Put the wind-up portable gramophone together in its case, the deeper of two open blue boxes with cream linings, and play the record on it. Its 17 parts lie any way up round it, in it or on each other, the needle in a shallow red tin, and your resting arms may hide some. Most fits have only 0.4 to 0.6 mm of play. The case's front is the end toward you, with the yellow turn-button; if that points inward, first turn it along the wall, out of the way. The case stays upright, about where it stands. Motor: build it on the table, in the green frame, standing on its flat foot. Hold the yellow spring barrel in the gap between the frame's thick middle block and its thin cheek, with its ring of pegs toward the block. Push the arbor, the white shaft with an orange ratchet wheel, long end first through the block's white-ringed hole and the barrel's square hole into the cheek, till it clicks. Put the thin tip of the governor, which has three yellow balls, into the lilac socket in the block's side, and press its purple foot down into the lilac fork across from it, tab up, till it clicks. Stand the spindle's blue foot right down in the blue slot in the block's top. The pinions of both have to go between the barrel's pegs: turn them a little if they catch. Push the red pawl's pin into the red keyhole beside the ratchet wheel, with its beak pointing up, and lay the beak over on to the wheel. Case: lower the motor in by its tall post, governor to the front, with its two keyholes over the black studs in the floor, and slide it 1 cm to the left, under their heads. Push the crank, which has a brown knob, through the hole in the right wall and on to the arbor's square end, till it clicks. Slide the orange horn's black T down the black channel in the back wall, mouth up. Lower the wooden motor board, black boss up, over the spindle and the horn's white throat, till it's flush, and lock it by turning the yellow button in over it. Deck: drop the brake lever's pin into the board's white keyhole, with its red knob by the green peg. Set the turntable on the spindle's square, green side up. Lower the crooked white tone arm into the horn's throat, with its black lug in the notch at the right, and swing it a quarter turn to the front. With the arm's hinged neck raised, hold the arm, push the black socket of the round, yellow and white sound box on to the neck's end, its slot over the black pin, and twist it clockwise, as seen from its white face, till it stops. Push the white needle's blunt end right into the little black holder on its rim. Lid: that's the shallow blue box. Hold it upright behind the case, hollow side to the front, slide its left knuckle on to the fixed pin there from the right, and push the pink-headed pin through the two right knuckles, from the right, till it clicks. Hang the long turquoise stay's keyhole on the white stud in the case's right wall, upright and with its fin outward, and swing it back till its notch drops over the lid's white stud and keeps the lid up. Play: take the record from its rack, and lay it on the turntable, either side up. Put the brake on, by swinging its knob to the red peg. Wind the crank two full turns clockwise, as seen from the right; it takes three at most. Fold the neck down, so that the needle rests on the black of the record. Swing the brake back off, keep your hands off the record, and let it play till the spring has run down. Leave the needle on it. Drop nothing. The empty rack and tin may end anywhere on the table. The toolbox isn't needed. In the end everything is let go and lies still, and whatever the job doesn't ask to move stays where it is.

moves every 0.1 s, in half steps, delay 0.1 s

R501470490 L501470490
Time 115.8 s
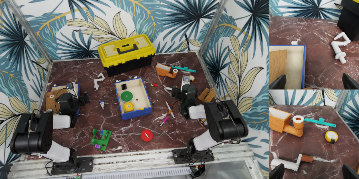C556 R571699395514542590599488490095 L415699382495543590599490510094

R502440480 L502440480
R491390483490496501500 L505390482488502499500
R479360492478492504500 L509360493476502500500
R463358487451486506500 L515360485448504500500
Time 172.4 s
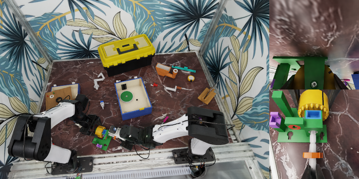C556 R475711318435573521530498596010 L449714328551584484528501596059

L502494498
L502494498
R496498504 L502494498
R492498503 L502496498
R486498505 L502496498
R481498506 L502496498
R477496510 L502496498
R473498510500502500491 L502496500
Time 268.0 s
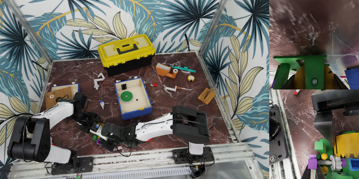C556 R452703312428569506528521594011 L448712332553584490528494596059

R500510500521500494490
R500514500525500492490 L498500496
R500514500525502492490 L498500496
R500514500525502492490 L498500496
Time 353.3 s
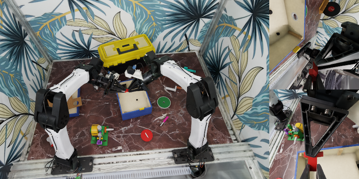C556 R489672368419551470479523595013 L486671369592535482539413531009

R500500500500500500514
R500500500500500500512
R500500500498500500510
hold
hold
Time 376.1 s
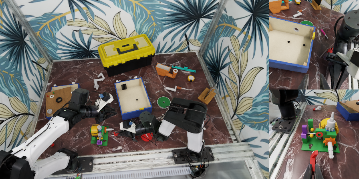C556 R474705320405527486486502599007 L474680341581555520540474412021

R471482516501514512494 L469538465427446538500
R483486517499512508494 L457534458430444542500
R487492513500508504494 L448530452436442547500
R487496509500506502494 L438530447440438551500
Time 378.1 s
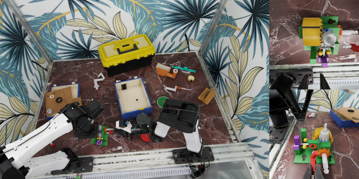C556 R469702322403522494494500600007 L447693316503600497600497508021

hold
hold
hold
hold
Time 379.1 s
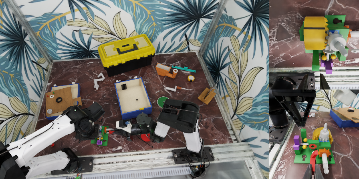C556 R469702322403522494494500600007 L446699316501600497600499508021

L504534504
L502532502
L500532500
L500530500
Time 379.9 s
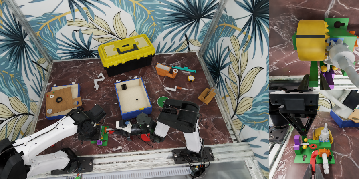C556 R469702322403522493493500600007 L446705317502600498600498508021

L498514498
L496512496
L496512496
L496510496
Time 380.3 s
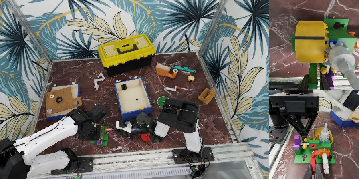C556 R469702322403522493493500600007 L446706317502600498600498508021

L498506498
hold
hold
hold
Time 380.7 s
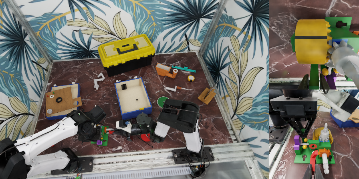C556 R469702322403522493493500600007 L446707316502600498600499508021

L500500500500502500493
L500500500500502500493
hold
hold
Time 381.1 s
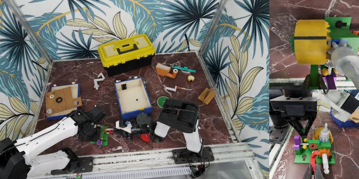C556 R469702322403522493493500600007 L446707316502600498600499507014

hold
hold
L500500500500500500486
L500500500500500500486
L500500500500500500488
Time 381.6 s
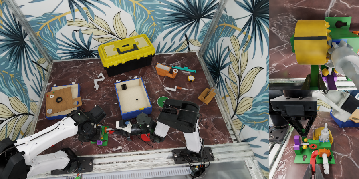C556 R469702322403522493493500600007 L446707316501600498600499506013

L500500500500500500488
L500500500500500500488
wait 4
R494500498500502502494
R488500497
R482500497498504504494
R486502501498506504494
R492500503498506502494
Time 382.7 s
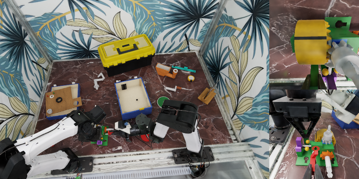C556 R467702321403521492492500600007 L446707316501600498600499506013

R498500506498506502494
R498498506
R498498506
R498500506
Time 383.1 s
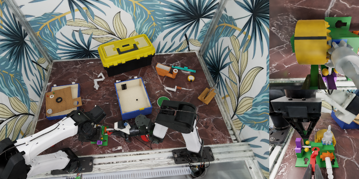C556 R467702321402520493493500600007 L446707316501600498600499506013

R500500504
hold
hold
hold
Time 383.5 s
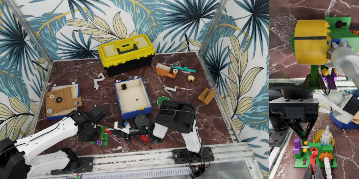C556 R467702322402520495495501600007 L446707316501600498600499506013

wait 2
R498502500
R494502501500502500494
R490502503
R488500503
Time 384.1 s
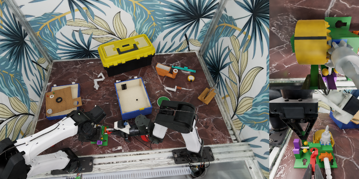C556 R466703322402520495495501600007 L446707316501600498600499506013

R486498503
R486498501
R484500501
R482500500
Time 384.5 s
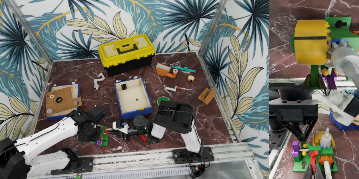C556 R464702322402519495495501600007 L446707316501600498600499506013

R482500500
R482500502
R488500503
R494500501
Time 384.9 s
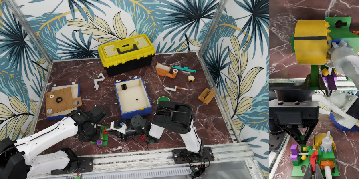C556 R462702321402519495495500600007 L446707316501600498600499506013

R496500502
R496500502
R496500502
R496500502
R496500502
R496500502
R500500500
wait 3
R500500502482500499494
R500500502464498499494
R500500504448498498494
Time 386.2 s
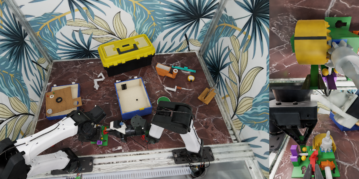C556 R462702322402519495496504600007 L446707316501600498600499506013

R500498506440496497494
R500500504438496499494
R500500502436494499494
R500500502436496499494
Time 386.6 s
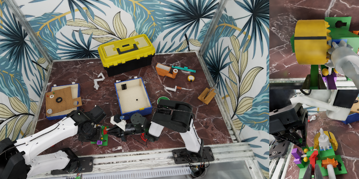C556 R462702323402519490497531595007 L446707316501600498600499506013

R500500504434496499494
R500500504434496499494
R500500504436496501494
R500498502454498500494
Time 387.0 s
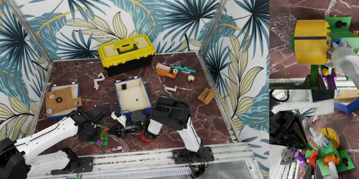C556 R462703324403516484496559580007 L446707316501600498600499506013

R500498500472498502494
R500496500486498501494
R500496502494498501494
hold
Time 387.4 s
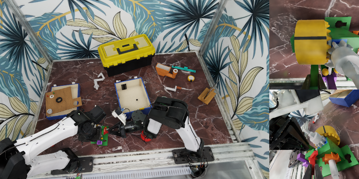C556 R462703325402514483498571570007 L446707316501600498600499506013

hold
hold
hold
hold
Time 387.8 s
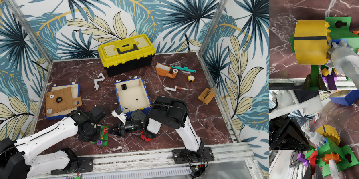C556 R462703325403514482497572569007 L446707316501600498600499506013

R500496500502500502514
R500498500502500502511
R500498500502500502508
R504504496
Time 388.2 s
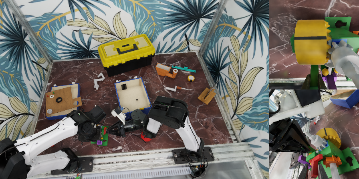C556 R461702325402512482496572570018 L446707316501600498600499506013

R506510497
R506510497
R506510497
R506510497
R516506499
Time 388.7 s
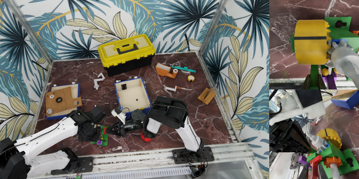C556 R461702325402512482496572570018 L446707316501600498600499506013

R524502502
R530498504
R527488508
R521480512503500506500
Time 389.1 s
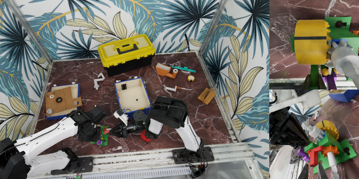C556 R465705324403515481498573568018 L446707316501600498600499506013

R517474509505500506500
R515470509505500508500
R515468509507500509500
R515464511507500509500
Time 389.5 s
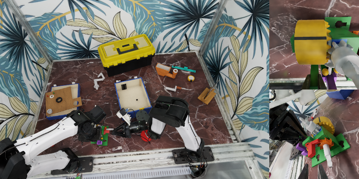C556 R468706325403516481499574567018 L446707316501600498600499506013

R511464509507500509500
R505466506507500509500
R500470506507500509500
R500474506505500508500
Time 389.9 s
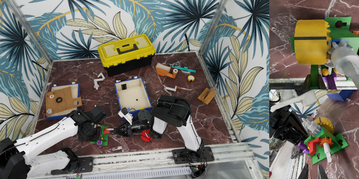C556 R470705325403515481499574568018 L446707316501600498600499506013

R500474506505500506500
R500474506505500506500
R500478506505500506500
R500486504
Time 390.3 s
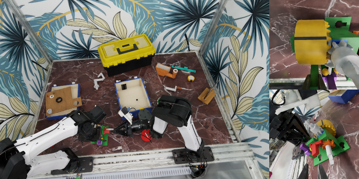C556 R470702325403513481497572569018 L446707316501600498600499506013

hold
hold
hold
R498474480496490498500
R498448458492480495500
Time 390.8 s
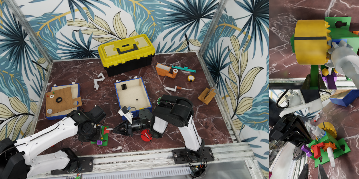C556 R470701326403512481495572570018 L446707316501600498600499506013

R496416480493484489500
R495408510492492479500
R494442572497514470500 L500484500
R496480622499534464500 L500468498
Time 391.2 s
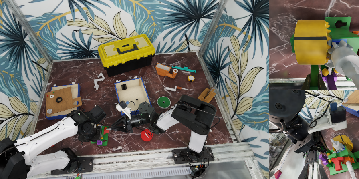C556 R469682325403509476489569571018 L446707316501600498600499506013

R513520654500548456500 L505426506
R527532659500554454500 L513386515500496498490
R545512656506554456500 L546370550504492494490
R557488655509554459500 L568376572504490494490
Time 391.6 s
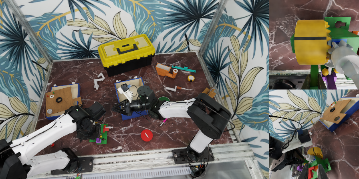C556 R471677349403523500515566573018 L447697318501600498600499507013

R576476647511554459500 L583400583500486496490
R593476638510552457500 L593414588500484496490
R612480622508550454500 L601426593502482494490
R623478611504550452500 L606432595503482492490
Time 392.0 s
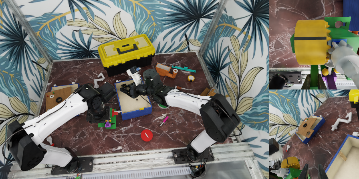C556 R482669374411536529545555570018 L461682334502600499599498511013

R637476592502548450500 L612446596503480492490
R644470576500546450500 L617456594503480492490
R656468555498544448500 L619482588500478494490
R663468540496544448500 L620500582499478494490
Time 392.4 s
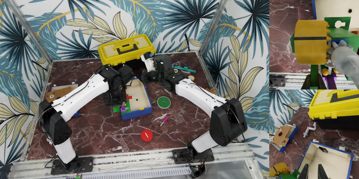C556 R503661391430549552571540558018 L480676352504600501598496519013

R669466516492542447500 L580522551494482500490
R673466500490540447500 L543534520490488505490
R672466480486538447500 L508516495492490505490
R670466464484538447500 L503492492496494502490
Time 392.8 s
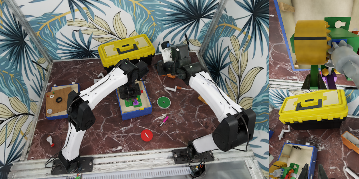C556 R528651396455561566589522541018 L492684361501600497597500525013

R664470435478536448500 L508478497502496496490
R660472413474534452500 L510476499502496494490
R625494376461530465500 L510480499502496494490
R591512347450528478500 L508480499502496494490
